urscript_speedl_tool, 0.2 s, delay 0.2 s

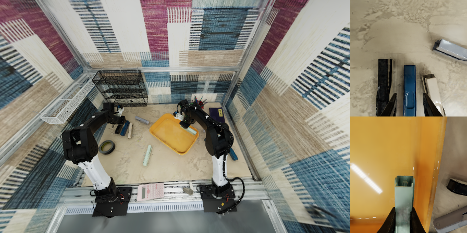R 69 696 465, -8 99 14, 62 -6 78, 19. L -438 709 525, 4 88 48, 100 0 -7, 34. Camera 794, -1 78 63, 100 1 0

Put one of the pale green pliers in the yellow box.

speedl(in_tool([-0.003, -0.003, 0.049, -0.01, 0.00, 0.01]), a=5) # right
rq_move(255) # right
speedl(in_tool([-0.019, -0.001, 0.038, 0.02, 0.03, 0.01]), a=5) # left
rq_move(163) # left
